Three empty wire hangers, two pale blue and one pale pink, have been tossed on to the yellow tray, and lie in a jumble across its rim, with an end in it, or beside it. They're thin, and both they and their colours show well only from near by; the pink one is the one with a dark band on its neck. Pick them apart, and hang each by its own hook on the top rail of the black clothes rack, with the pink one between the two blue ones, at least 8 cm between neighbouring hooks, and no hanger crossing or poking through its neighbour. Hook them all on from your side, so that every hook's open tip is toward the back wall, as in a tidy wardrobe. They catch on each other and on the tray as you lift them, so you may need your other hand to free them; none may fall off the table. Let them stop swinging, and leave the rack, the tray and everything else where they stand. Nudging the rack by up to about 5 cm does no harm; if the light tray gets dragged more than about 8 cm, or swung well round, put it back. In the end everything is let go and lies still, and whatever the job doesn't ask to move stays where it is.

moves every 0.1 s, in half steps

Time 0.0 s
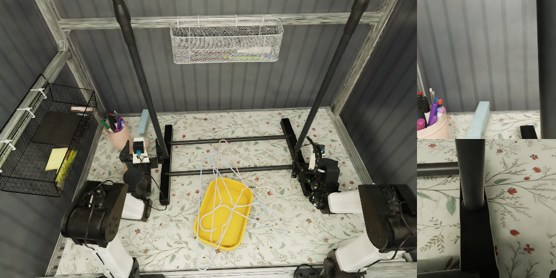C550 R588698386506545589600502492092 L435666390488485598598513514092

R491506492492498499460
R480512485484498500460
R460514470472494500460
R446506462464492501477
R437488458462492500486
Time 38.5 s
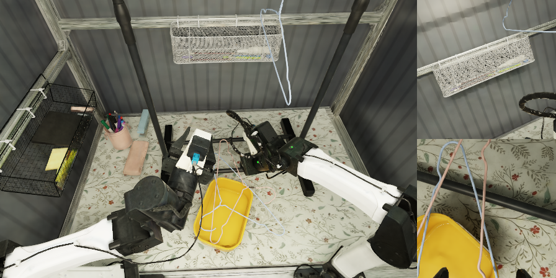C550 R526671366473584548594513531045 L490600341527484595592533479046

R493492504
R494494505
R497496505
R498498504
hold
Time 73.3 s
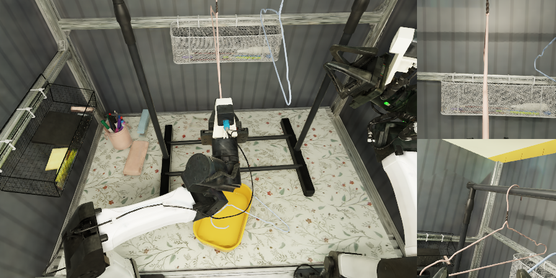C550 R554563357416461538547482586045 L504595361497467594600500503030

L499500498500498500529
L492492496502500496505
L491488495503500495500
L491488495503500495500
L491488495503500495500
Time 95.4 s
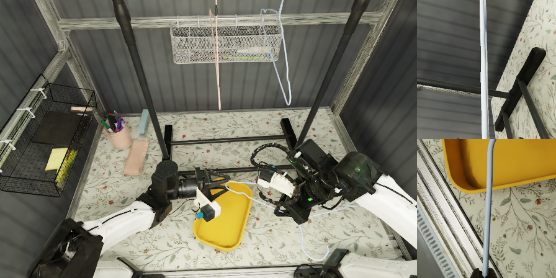C550 R539658318455589502553525581003 L509661344598511517493596473037

L500500500502500499464
L502500499502500499464
L502500499500500500486
hold
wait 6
R500500500500500500540
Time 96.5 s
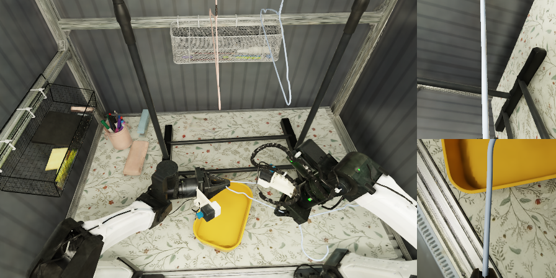C550 R539658318455589502553525581003 L509661344598511517494596473004

R502500499500500500540
R502500499500500500530
R500502500500500500505
R502502499
hold
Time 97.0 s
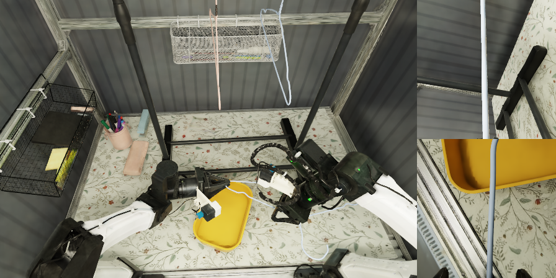C550 R539658318455589502553525581045 L509661344598511518494596474004

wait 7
R504494499
R509484498
R516468497
R520452496
R509448505505498506500
R498452510505496509500
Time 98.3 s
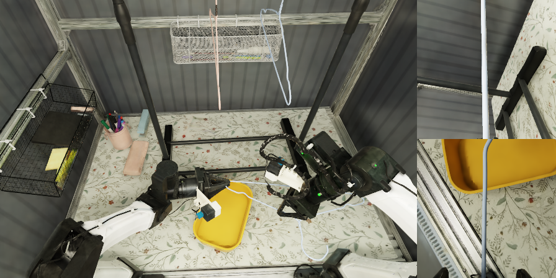C550 R542651319453588505555524580045 L509661344598511518494596474004

R475452523510496518500 L493502504494496502497
R458446537516498526500 L485504510488490504497
R460456533516498523500 L485504510488490504497
R453446541520498528500 L481508518482482510497
R451436548521500532500 L473514527473474514497
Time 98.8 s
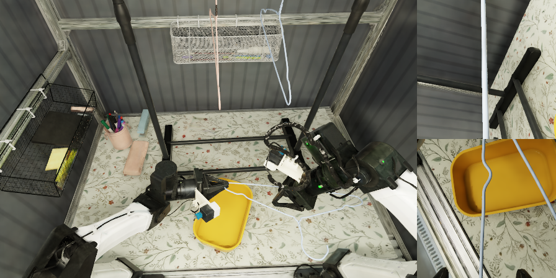C550 R537644324443581511551525582045 L507662343597515519492594468004

R453436546520500530500 L473512530474474513497
R452428549522502534500 L470504532473470514497
R454420551523502535500 L470504532470468514497
R458424547524502532500 L470502530472470513497
R461414547523502535500 L467496527472468513497
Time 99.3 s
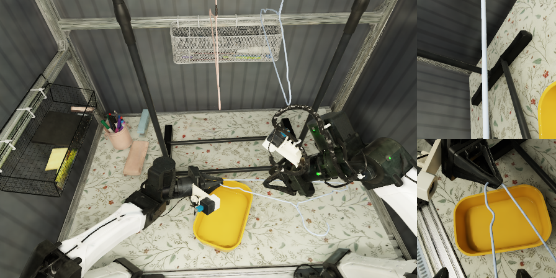C550 R531633331430568521549524584045 L503661345592526529491588453004

R463408546523502535500 L465496526470464514497
R467410545521504535500 L466494522473466514497
R472404541521504535500 L464494519473466514497
R478400539518504537500 L461498516473464514497
R482398535518504537500 L460500514474466513497
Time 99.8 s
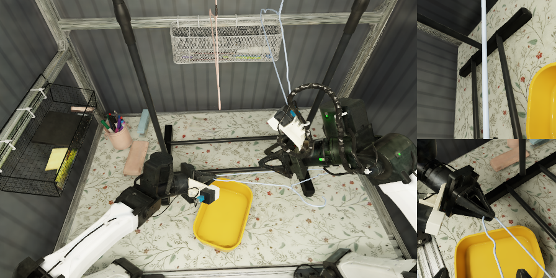C550 R527620337420553529547525585045 L498658347585536539494580440004

R490394532518504537500 L456494515476464512497
R494392528518504537500 L453488515478462511497
R497390525518506537500 L450484515481462508497
R503388523519506536500 L444480520485460504497
R509386524521506535500 L436478526491460502497
